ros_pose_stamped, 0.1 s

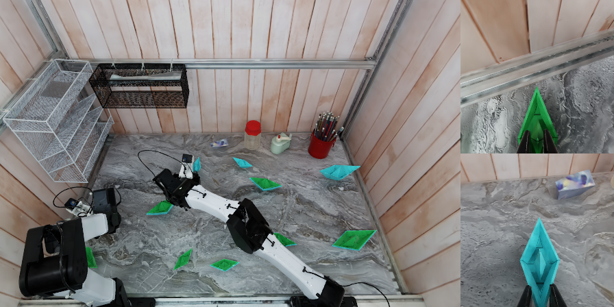R 478 125 52, 87 -18 -46, -20 -98 2, 17. L 275 480 43, 28 72 -64, 94 -35 2, 8. Camera -141 -28 901, 65 0 -76, -1 -100 -1
right_pose: {position: {x: 0.4782, y: 0.1247, z: 0.0520}, orientation: {x: 0.851, y: -0.079, z: 0.516, w: 0.061}}
right_gripper: {position: 0.0172}
left_pose: {position: {x: 0.2749, y: 0.4802, z: 0.0425}, orientation: {x: -0.741, y: -0.521, z: -0.354, w: 0.235}}
left_gripper: {position: 0.0076}

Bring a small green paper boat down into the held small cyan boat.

right_pose: {position: {x: 0.4830, y: 0.1259, z: 0.1084}, orientation: {x: 0.848, y: -0.072, z: 0.525, w: 0.004}}
right_gripper: {position: 0.0137}
left_pose: {position: {x: 0.2799, y: 0.4712, z: 0.0709}, orientation: {x: -0.768, y: -0.483, z: -0.358, w: 0.223}}
left_gripper: {position: 0.0048}
